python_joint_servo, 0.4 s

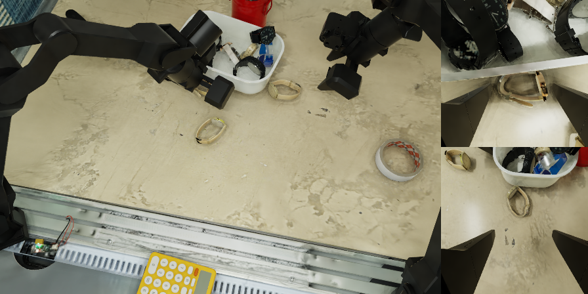R joints -39 123 107 -63 -23 -63, 425 -186 105, 6 42 -90, 99 -17 -1, 79. L joints 16 124 83 -24 -7 -15, 400 83 17, 40 -16 -90, -37 -93 -1, 86. Camera -102 -64 710, 45 9 -89, 19 -98 0
right.servo_j([-0.689, 2.150, 1.864, -1.102, -0.402, -1.102])
right.gripper.move(0.079)
left.servo_j([0.288, 2.165, 1.449, -0.424, -0.123, -0.255])
left.gripper.move(0.086)

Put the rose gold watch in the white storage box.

right.gripper.move(0.078)
left.servo_j([0.290, 2.175, 1.453, -0.415, -0.119, -0.253])
left.gripper.move(0.084)
